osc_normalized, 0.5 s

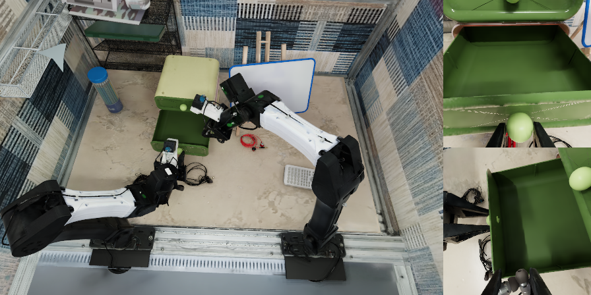R 306 48 196, 6 68 -73, 97 -22 -12, 27. L 261 144 112, 93 -15 -35, -16 -99 0, 24. Camera -144 -7 907, 48 1 -88, 3 -100 1

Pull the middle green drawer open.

[0.063, 0.276, 0.009, 0.165, 0.085, 0.067, 0.48, -0.038, 0.001, 0.001, 0.002, -0.004, -0.001, 0.57]
